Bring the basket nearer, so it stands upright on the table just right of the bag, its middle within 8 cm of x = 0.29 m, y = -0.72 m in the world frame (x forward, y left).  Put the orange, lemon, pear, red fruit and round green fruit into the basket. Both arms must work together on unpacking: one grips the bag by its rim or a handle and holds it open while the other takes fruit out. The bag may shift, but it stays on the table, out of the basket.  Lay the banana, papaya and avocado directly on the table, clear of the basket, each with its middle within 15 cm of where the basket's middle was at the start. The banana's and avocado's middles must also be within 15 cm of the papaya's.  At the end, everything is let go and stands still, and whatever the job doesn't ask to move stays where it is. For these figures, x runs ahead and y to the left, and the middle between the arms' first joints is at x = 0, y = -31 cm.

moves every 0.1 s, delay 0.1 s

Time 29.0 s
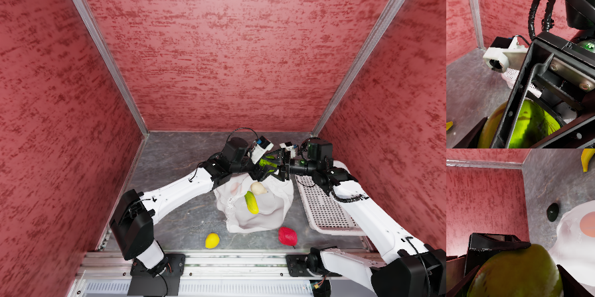C551 R545633339411533530531594490073 L551631338588535532539484409068

R500499500500500500494
R500499500500500500494
R500499500500500500494
R500499500500500500494
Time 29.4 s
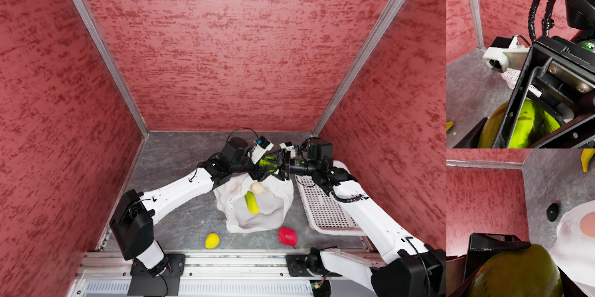C551 R545633339411533530531594490066 L551631338588535532539484409068

R500499500500500500494
R500499500500500500494
R500499500500500500495
R500499500500500500507
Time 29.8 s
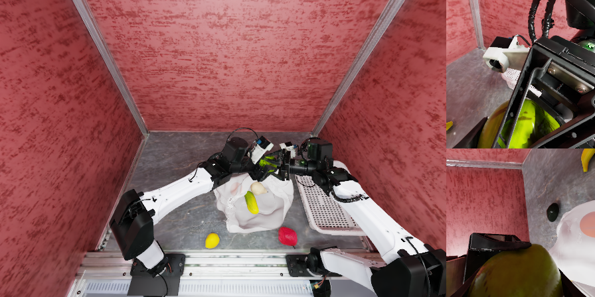C551 R545633339411533530531594490064 L551631338588535532539484409068

hold
hold
hold
hold
L500500501501500500523
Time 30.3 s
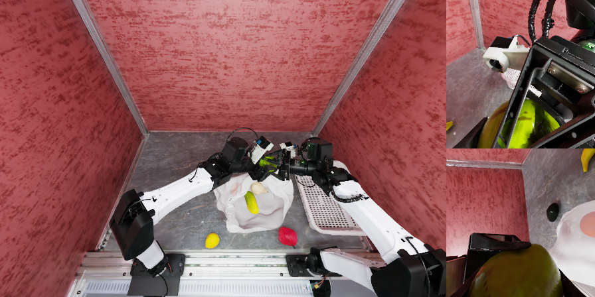C551 R545633339411533530531594490064 L551631338588535532539484409068

L500500500500500500523
L500499500500500500514
L500500500
hold
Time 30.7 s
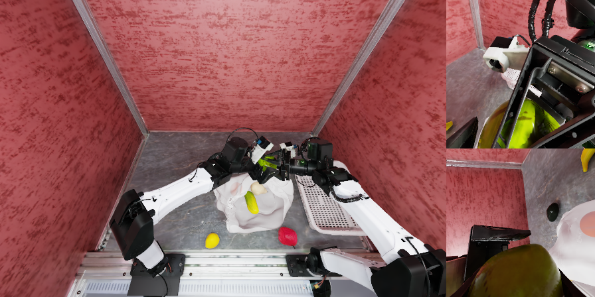C551 R545633339411533530531594490064 L551631338588535532539484409091

hold
R506498497 L494497498
R512496495 L487495496
R526493492 L474493493
R537490489 L462491490
R544491487504498496500 L454494492500498502500
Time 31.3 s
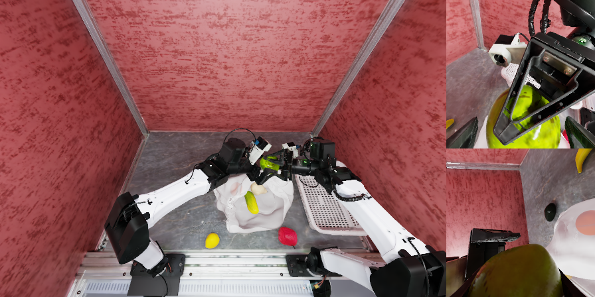C551 R547633339411534531532594488064 L549631336588535532539484409091

R542494484505496492500 L453498493499496504500
R540502486505495488500 L455507494498495506500
R540513488503495486500 L455514497497494507500
R540520490502496485500 L454520500497493508495
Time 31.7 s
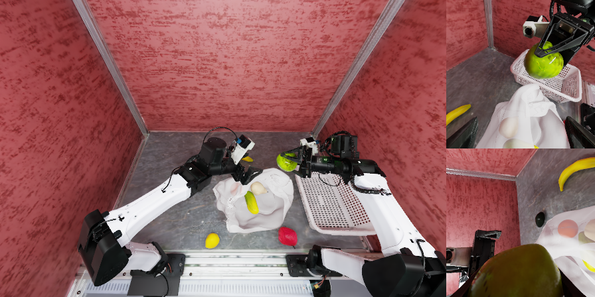C551 R565629340416541537542591494064 L533626335586535538545485412091

R540520490502496484500 L454521501497493508495
R541519492503497483500 L454520501497493508494
R542518494504497482500 L454519500497493508500
R543519495504498482500 L455521499497493508500
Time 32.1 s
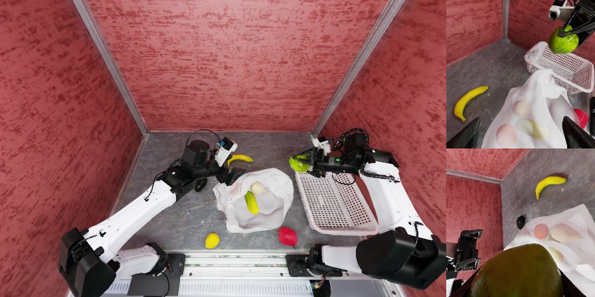C551 R579633341424552539556583498064 L517630336579540546555486417084

R543518496503498482500 L457524498496493508500
R543517497503498482500 L459529498496493508495
R543517498503499482500 L460532498496493509495
R544517498503499482500 L462535498496493509500
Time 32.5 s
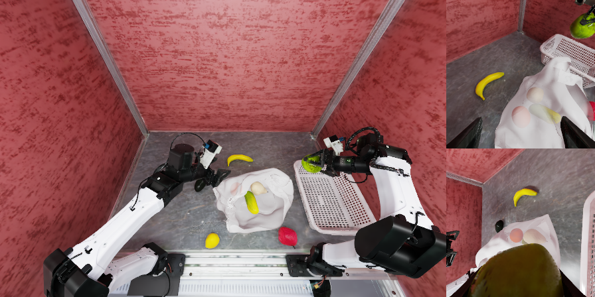C551 R594637343436563543571570503064 L503635337572545553564488424080

R544517499503499483500 L463536499496493508500
R545516500503499483500 L465538499497492508500
R545517501503500483500 L467541499497492508500
R545517501504500482500 L471542500498492508500
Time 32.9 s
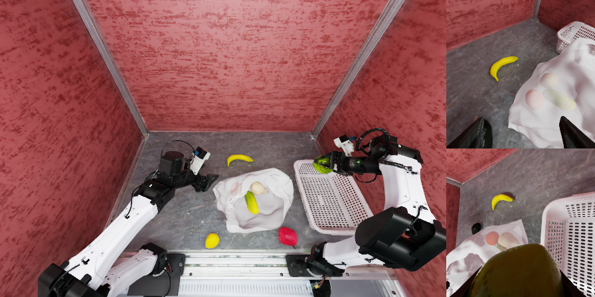C551 R608640344449572547583556505064 L491646337563552557571490431079

R545517503505500482500 L473540502499491507500
R545521504506500481500 L475539504500491507500
R544526505506500480500 L476538505501491507500
R538535505506501480500 L477537506502491506500
